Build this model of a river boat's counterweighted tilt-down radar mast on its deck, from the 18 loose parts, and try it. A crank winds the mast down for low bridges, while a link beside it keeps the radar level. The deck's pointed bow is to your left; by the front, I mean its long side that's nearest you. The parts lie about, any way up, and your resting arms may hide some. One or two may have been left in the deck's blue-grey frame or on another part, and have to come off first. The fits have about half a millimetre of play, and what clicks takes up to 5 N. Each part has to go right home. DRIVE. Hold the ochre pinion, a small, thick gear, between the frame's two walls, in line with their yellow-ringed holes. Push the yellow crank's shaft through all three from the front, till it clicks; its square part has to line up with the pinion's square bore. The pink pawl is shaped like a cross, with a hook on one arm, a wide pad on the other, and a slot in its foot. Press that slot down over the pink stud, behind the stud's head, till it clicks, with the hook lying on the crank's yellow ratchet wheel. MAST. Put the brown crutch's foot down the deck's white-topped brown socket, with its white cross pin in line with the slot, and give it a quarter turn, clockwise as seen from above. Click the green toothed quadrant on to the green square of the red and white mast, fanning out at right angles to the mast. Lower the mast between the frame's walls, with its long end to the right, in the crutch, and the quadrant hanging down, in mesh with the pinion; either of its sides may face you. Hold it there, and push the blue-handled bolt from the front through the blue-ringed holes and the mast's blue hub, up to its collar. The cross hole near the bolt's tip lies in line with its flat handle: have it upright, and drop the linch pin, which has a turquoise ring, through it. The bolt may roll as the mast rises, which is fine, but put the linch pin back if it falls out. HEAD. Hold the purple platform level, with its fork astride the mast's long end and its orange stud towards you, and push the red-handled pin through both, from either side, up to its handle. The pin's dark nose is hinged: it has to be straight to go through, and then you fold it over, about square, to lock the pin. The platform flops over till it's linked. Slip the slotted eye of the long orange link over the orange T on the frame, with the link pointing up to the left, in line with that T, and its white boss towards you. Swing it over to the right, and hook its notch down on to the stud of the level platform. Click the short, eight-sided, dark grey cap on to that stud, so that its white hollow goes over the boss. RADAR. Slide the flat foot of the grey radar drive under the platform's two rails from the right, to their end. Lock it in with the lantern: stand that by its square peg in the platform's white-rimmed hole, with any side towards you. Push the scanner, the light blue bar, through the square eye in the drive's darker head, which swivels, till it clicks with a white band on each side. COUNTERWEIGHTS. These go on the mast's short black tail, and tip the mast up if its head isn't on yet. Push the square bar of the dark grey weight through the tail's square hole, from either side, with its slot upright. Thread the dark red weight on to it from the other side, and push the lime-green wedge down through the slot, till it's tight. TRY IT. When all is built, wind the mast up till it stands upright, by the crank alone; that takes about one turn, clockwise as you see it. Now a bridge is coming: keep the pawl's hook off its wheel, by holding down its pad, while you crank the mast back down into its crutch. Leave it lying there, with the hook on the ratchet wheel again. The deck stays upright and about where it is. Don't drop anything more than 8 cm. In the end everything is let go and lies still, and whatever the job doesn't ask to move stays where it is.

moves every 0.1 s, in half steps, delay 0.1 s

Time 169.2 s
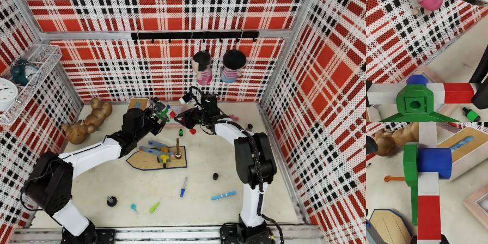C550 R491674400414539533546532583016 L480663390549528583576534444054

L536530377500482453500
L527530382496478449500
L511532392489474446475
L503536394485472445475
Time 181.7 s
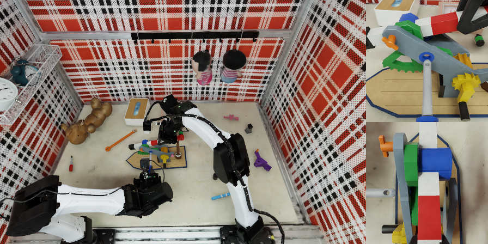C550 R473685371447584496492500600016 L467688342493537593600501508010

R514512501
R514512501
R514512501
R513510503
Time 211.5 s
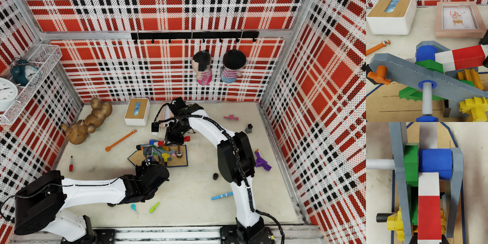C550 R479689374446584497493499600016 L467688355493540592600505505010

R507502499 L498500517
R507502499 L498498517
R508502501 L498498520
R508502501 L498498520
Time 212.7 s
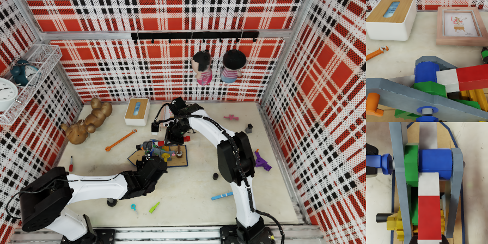C550 R479689374446584497493499600016 L466689361493538592600504506010

R508502501 L500498513
R507502499 L500498510
R508502501 L500498510
R507502499 L500498510
R508502501 L500498510
R508502501 L500498510
R508502501 L500498510
R508502501 L500498510
R508502501 L500498510
R508502501 L500498510
R508502501 L500498510
R508502501 L500498510
R508502501 L500498510
R507502499 L500498510
R508502501 L499498511
R508502501 L499498511
R507502499 L499498511
R508502501 L499498511
R508502501 L499498511
R507502499 L499498511
R507502499 L499498511
R508502501 L499498511
R507502499 L499498511
R508502501 L499498511
R507502499 L500500500500500500491
R507502499
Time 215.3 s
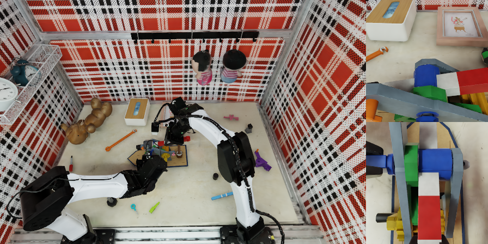C550 R479689374446584497493499600016 L466689362493539592600504506010

R508502501
R508502501
R508502501
R507502499
R508502501
R508502501
R508502501
R507502499
R508502501
R508502501
R508502501
R507502499 L500500503
R507502499
R508502501
R508502501
R507502499 L499500506
R508502501 L498500507
R508502501 L499500508
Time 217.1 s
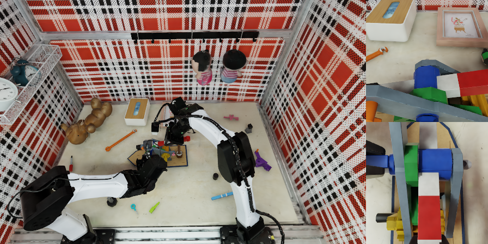C550 R479689374446584497493499600016 L466689362493539592600503506010

R508502501 L499500506
R508502501 L499500506
R507502499 L499500506
R507502499 L499500506
R508502501 L499500506
R508502501 L499500506
R508502501 L499500506
R507502499 L499500506
R508502501 L499500506
R508502501 L500500500
R507502499
R508502501
R508502501
R507502499
R508502501
R508502501
R508502501
R508502501
R507502499
R508502501
R508502501
R508502501 L500500500500500500520
R508502501 L500500500500500500520
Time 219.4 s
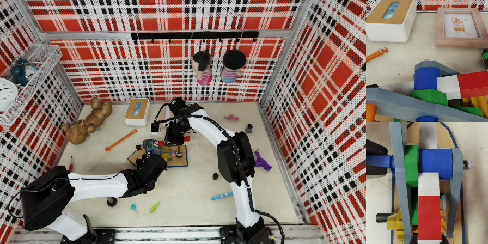C550 R479689374446584497493499600016 L466688363493538592600503506013

R508502501 L500500500500500500516
R507502499 L513502494499506498500
R507502499 L515504493499506498500
R508502501 L515504493499506498500
R507502499 L513502494499506498500
R508502501 L511504494
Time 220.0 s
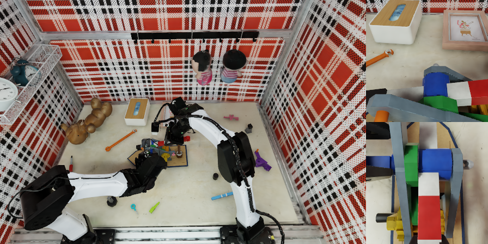C550 R479689374446584497493499600016 L464688364490537592600503509029

R508502501 L509504495
R507502499 L507504496
R507502499 L503506497
R507502499 L502504499
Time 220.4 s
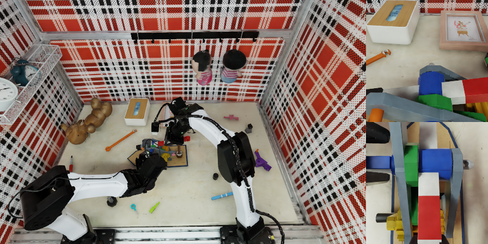C550 R479689374446584497493499600016 L465688363492537592600503508029

R508502501 L502504499
R508502501
R508502501
R503502500500500500520
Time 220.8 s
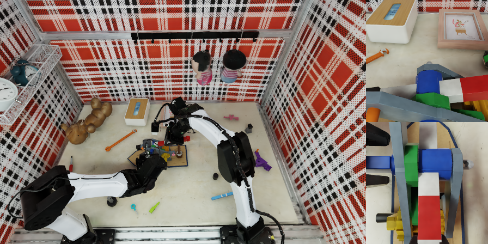C550 R479689374446584497493499600016 L466688363493538592600503507029

R500502500500500500520
R501502502500502500517
R508514519505506493500
R512522521504508492500
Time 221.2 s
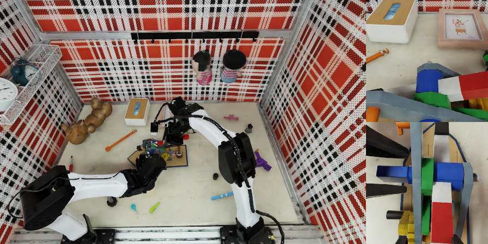C550 R478686371442581494489500599034 L466688363493538592600503507029

R512524521504508489500
R512524521502508490500
R512524521502508490500
R512524521502508490500
R512524521502508490500
R512522521502508490500
R513522518502508490500
R513522518502506490500
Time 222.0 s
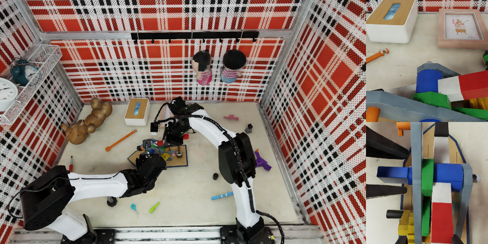C550 R478686371442581494489500599034 L466688363493538592600503507029

R511520517504506492500
R510516515503504495500
R506508513503504497500
R505504512
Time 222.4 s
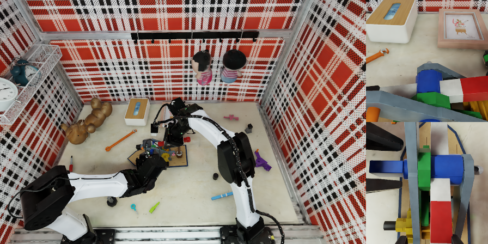C550 R479689372445584494491501600034 L466688363493538592600503507029

R503504510
R502502509
R499502506
hold
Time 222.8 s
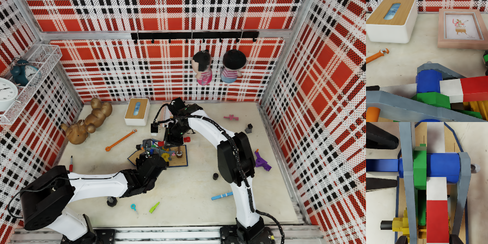C550 R479689372446584496491500600034 L466688363493538592600503507029

hold
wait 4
L501498494
L502498490
L503494485
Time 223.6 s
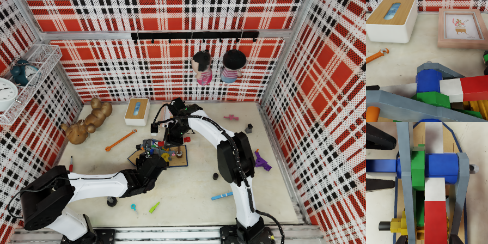C550 R479689373445584496492499600034 L466689363493538592600503506029

L500490482
L497488487
L494482487502496496500
L494478487503496495500
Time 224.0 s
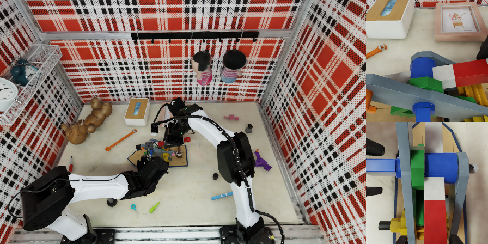C550 R479689373445584496492499600034 L467690360494540591600506504029

L495476488505496493500
L495476488505496493500
L494478487505494493500
L494480489503494495500
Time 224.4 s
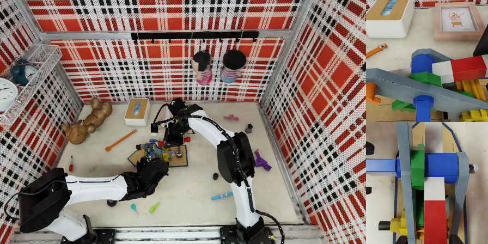C550 R479689373445584496492499600034 L467689358494540592600506504029

L494480489503494495500
L494478489505494493500
L495474494505496493500
L496474498505496491500
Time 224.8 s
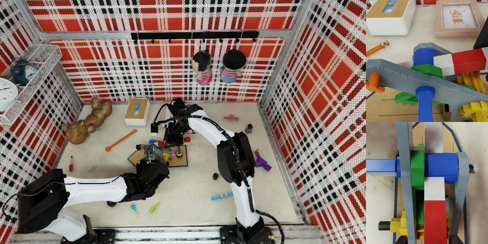C550 R479689373445584496492499600034 L467689356494540591600507504029

L496478501504496492500
L496480501505496493500
L496482501505496493500
L497480503505496493500
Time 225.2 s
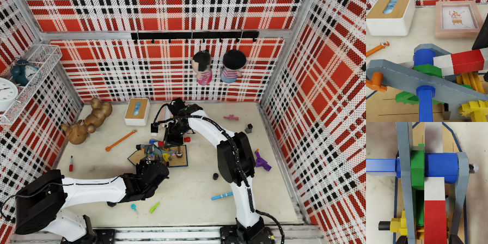C550 R479689373445584496492499600034 L467688356494540591600506504029

L497482503505496493500
L498488501503496495500
L498494501
L500496500
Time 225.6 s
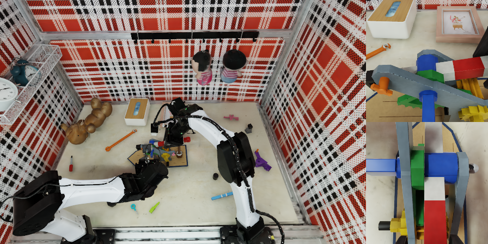C550 R479689373445584496492499600034 L466686356493539592600504506029

L501496502
L501496502
L503496500
L504496502
L504496502
hold
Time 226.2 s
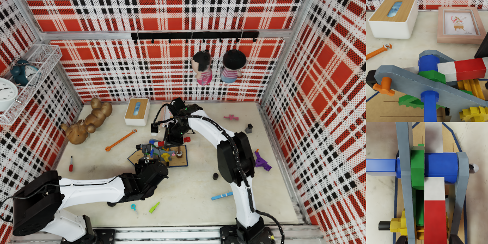C550 R479689373445584496492499600034 L466686356493538592600503507029

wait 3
R504496499
R508492501
R511486501
R513482503
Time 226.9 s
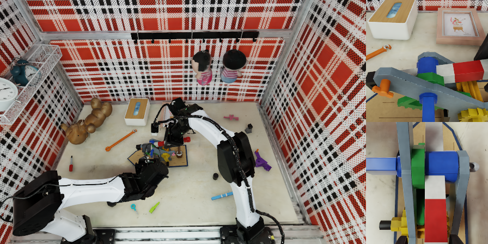C550 R479689373446584495492500600034 L466686356493538592600503507029

R507478502
R505474503
R505468506507498502500
R504466507508498504500
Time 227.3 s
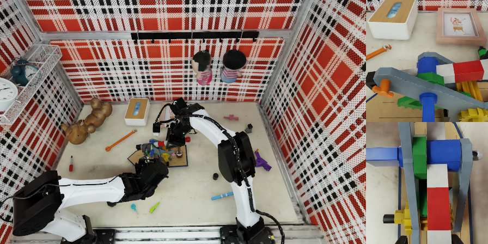C550 R481690372447584494493503600034 L466686356493538592600503507029

R505462509508498504500
R506458508508496504500
R504456507511496504500
R504458507511496504500
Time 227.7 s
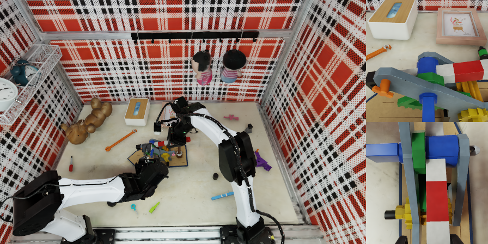C550 R483689373447585493494504600034 L466686356493538592600503507029

R504460505508496504500
R504460505509496505500
R501460507511496504500
R499464506511496504500
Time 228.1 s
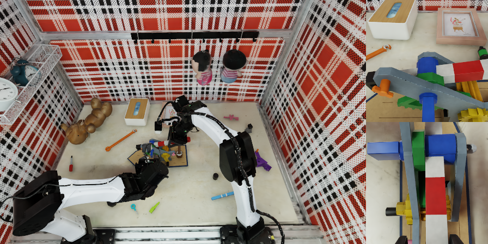C550 R484688373447585493494504600034 L466686356493538592600503506029

R497464505511496504500
R497466505511496504500
R497464505511496504500
R497468505511496504500
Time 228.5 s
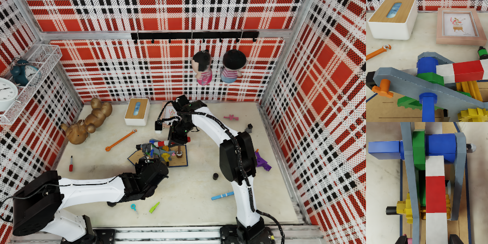C550 R484687373447585493493504600034 L466686356493538592600503506029

R497474503508498504500
R500480500505498503500
R500486500
R500494500
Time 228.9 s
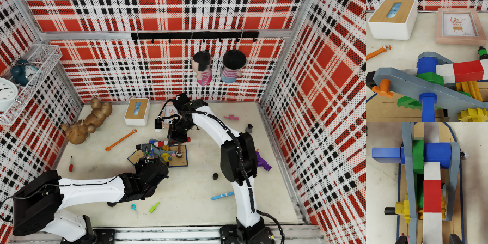C550 R483684373446584495492500600034 L466686356493538592600503506029

hold
hold
hold
R506494501 L500496490
R513484503499502498500 L500490482
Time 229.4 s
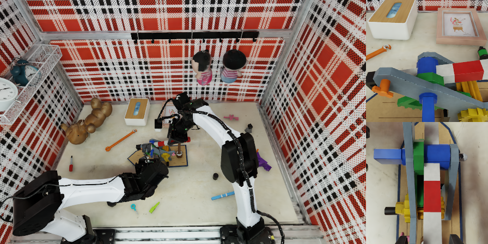C550 R483683373446584496492500600034 L467686356493538592600503506029

R531464506499510496500 L497462471497502503500
R546448511501520494500 L490434469495504504500
R573442520500538487500 L468400467489504506500
R595438530499554480500 L448388465485506510500
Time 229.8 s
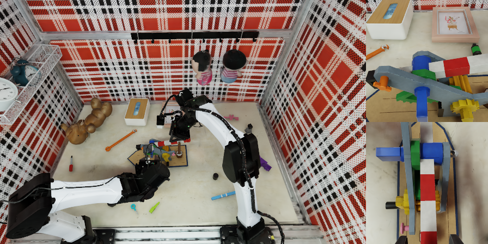C550 R488676375446584500497499600034 L468677352496540592600503503029

R619446549498576476500 L419396456474508519500
R636458564498592473500 L400412445466512525500
R647484580498604473500 L378436432459514532500
R653500594501612473500 L363454426454514536500
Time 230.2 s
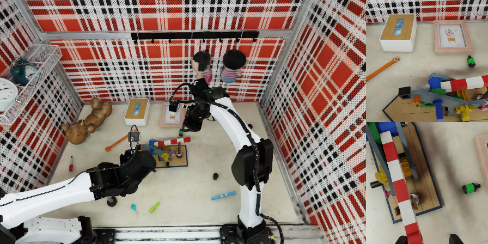C550 R504667382455588517529496596034 L460657347500545589600503499029

R650522609505614478500 L357480419450516537500
R647536620512614483500 L360498413447518536500
R637556628517608486500 L371524407442522533500
R631580630517604489500 L384538404436526530500
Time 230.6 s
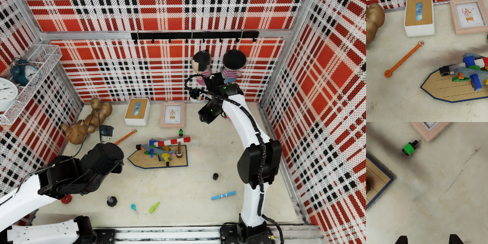C550 R529666398481590540576488564034 L437647336498562578599513492029

R625606625515598490500 L418564423433534519500
R621622623516592492500 L450582440430542509500
R615628610519586492500 L488594486441548495500
R613622601523580494500 L523598525455556483500
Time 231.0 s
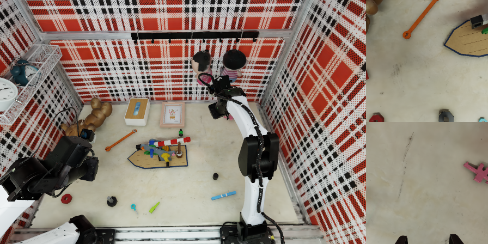C550 R544678411500588548594483531034 L422653329496580560598516485029

R604616588526572494500 L539588553474554478500
R599614579526566494500 L544566572492550475500
R585604565525558495500 L537538566508540478500
R573598554522550495500 L528520555513530481500
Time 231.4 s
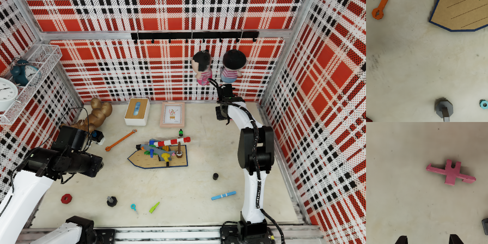C550 R559694422517584552598481499034 L422667336509590542594505468029

R555578538516538494500 L522504536514522486500
R541564528513528494500 L518502522509514490500
R531548518509522495500 L515504511506510492500
R525540511506516495500 L511506504502506493500
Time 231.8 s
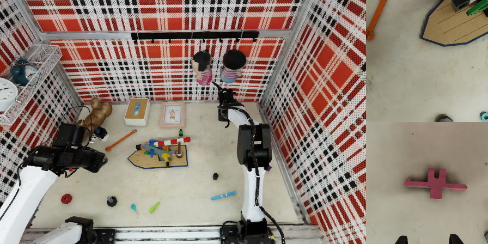C550 R564701426524580555597481484034 L424668341517587545592503460029

R524540506502514493500 L508506501501506494500
R523542502499512493500 L508506501501504494500
R523544499498512494500 L506506501
R523544499498512494500 L503502500
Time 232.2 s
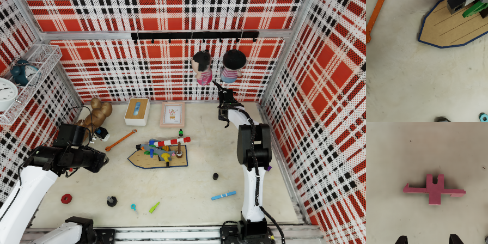C550 R565701428525578557597482482034 L425669341519587545591501458029

R519542497496510495500
R513528497497506497500
R506508501
R500494503
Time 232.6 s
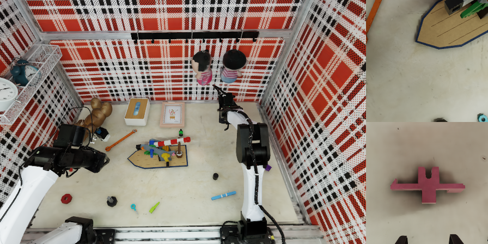C550 R568708427530579553595479478034 L425669341521587545591500458029

R498492504
R498494501
R497494500
R497496500
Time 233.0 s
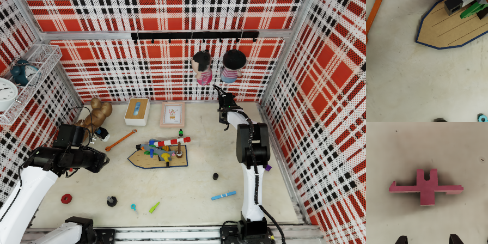C550 R568707427530579554595479477034 L425669341521587545591500458029

R497494500
R497496500
R497494500
R497496500
R497496500
R497496500
R497496500
R500496500
R500496500
R500496500
R497496500
R502506509
R507514518
R513530531
R517550543500498500500
R520566540
R518570534
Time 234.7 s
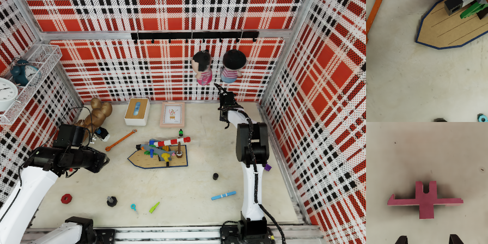C550 R569709431530578555595480477034 L425669341521587545591500458029

R513552528
R507534528
R502520522
R501516517
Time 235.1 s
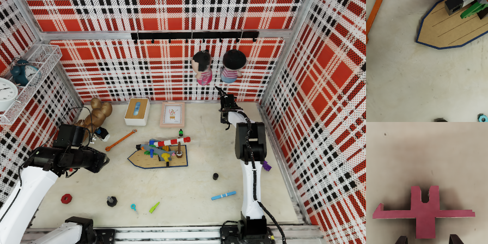C550 R571715434530579553595479477034 L425669341521587545591500458029

R502516514
R502518512
R502518512
R502518509
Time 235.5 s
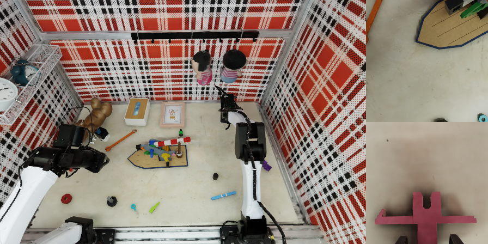C550 R571715435529578554595480478034 L425669341521587545591500458029

R501512504
R500504503
R500496503
R500496503
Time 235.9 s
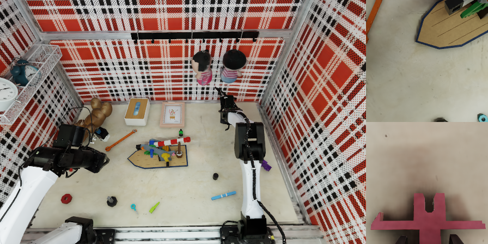C550 R572718435529579554595479478034 L425669341521587545591500458029

R498496501
hold
hold
R500500500500500500466
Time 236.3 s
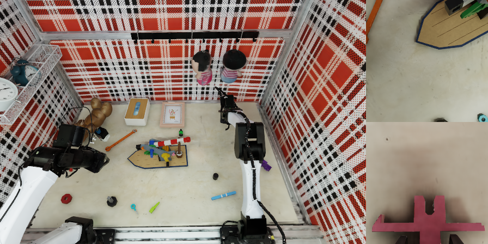C550 R572718436529578555595479478034 L425669341521587545591500458029

R500500500500500500466
R500500500500500500485
R500500500500500500486
R500500500500500500486
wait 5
R500490500 L517508496500514500494
R500482500 L534514490500528497494
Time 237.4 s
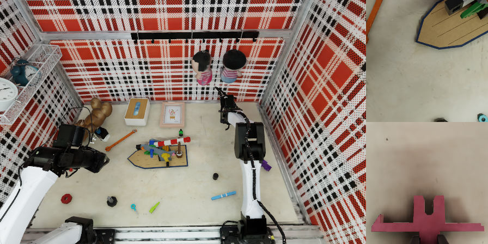C550 R572718436529578555595479478015 L425669341521587545591501458028

R497460497 L567528483502556496500
R495442494 L597542479505582493500
R484428477498498507490 L630558472512606490500
R472412466499496511490 L649562470520620486500
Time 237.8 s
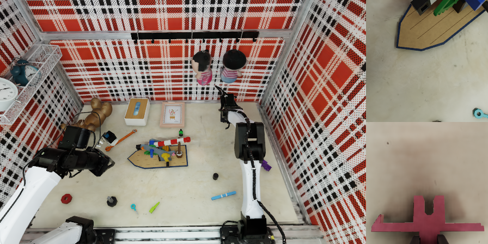C550 R571716435529579553596479479015 L435673338535586538574500432024

R458398446498494520490 L661566460521614475500
R447396433499494527490 L664564450520604465500
R427406409495492535490 L646562447504560452500
R413418395490490542490 L630558447488520445500
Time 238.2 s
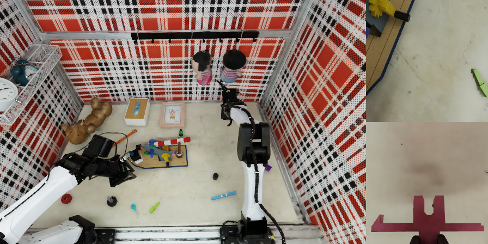C550 R568703430521581554597487481015 L455685331556581519535498406024

R401426377486490548490 L601544468467474442500
R394426367484490552490 L582528486451442442500
R390428352480490558490 L573498520448422437500
R387430342477490560490 L574480540449412433500
